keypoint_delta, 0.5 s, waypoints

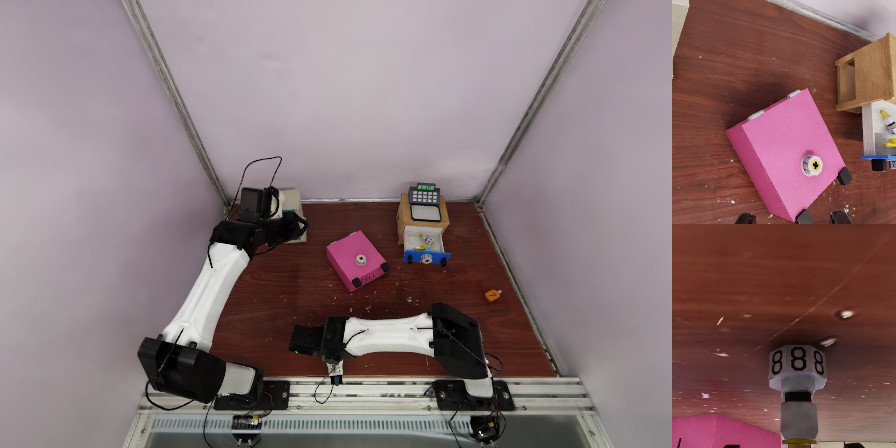R -26 816 266, -4 86 51, -100 1 -10, 44. L -114 584 480, 46 65 61, 83 -55 -4, 35. Camera 873, -1 77 64, 100 2 0

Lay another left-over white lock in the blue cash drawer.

R498519510503503495494502494 L500500500504498500496503500
